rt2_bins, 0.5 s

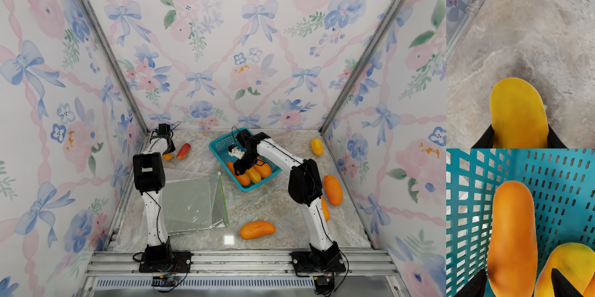R 399 -20 77, 3 24 -97, 70 -70 -15, 68. L 568 422 28, 44 33 -84, 49 -87 -8, 39. Camera -113 73 882, 63 0 -78, 0 -100 0

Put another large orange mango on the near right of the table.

0 129 130 116 128 129 127 66 128 128 130 128 130 130 63
